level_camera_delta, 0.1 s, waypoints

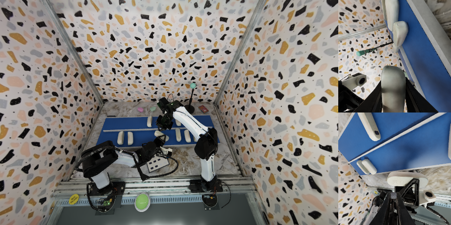R -40 674 439, -38 92 -2, 88 35 -32, 11. L -18 754 421, 50 24 83, -36 93 -6, 36. Camera 873, 2 75 66, 100 -3 0

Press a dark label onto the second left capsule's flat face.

R497515504497501498494 L500500500500500500483
